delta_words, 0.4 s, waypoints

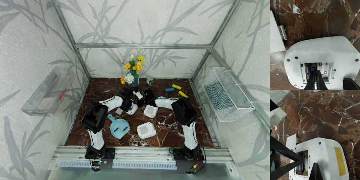R -7 827 519, -75 61 24, 55 38 74, 0. L -54 845 485, 19 94 29, 50 -35 79, 4. Camera 892, 0 78 62, 100 0 0

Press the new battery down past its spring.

R right 4 down 13 near 2 tipnear 1 cw 1 tipright 2 L left 1 down 10 near 3 tipnear 2 tipleft 1 close 1
